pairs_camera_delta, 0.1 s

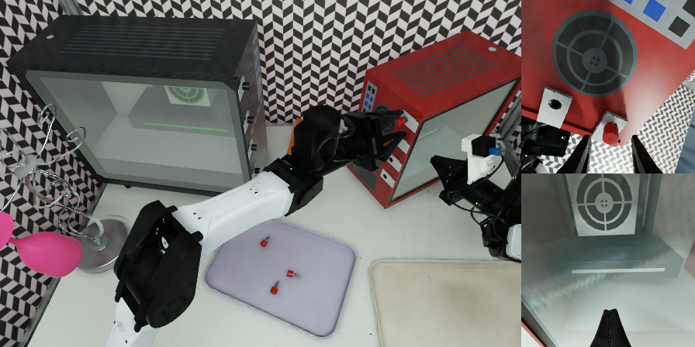R 386 -27 720, -45 -60 66, 89 -39 25, 0. L 252 -89 605, 90 -39 21, -28 -87 -41, 39. Camera 725, -8 -62 -78

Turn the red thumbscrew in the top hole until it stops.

R: rotation rx=+0.0 ry=+0.0 rz=+0.1 | L: position x=-3 y=-3 z=+3 rotation rx=-0.5 ry=-1.4 rz=-0.7 grip=-1
